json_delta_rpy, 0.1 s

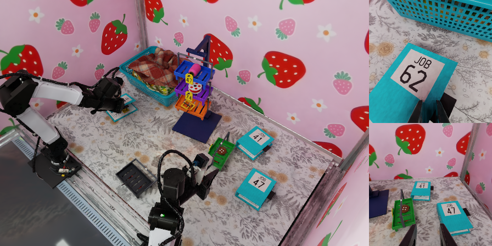R 252 -273 228, 98 -9 -17, -10 -100 0, 29. L 335 298 79, 65 22 -73, 32 -95 0, 17. Camera -173 -534 1025, 49 43 -76, 65 -76 -1

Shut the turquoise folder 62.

{"right": {"grip": 0.32}, "left": {"position": {"x": -0.8, "y": -1.1, "z": -4.7}, "rotation": {"roll": -0.2, "pitch": 0.0, "yaw": -0.2}, "grip": 0.16}}
